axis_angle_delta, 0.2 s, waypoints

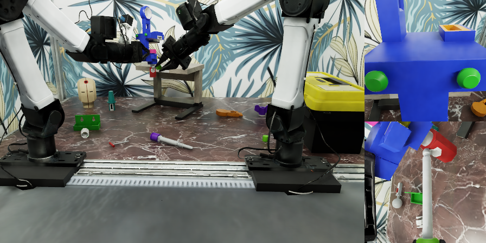R 295 38 215, 39 72 -58, 13 -66 -74, 16. L 362 99 251, 85 -51 -10, -50 -86 11, 26. Camera -658 -73 354, 95 4 -32, 4 -100 0

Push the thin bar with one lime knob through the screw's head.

right position: 0.9 0.0 -0.8; rotation: -0.33 0.81 -0.49 1.8; gripper: 0.0
left position: -0.2 -0.3 -0.1; rotation: -0.04 0.13 -0.99 1.2; gripper: 0.0
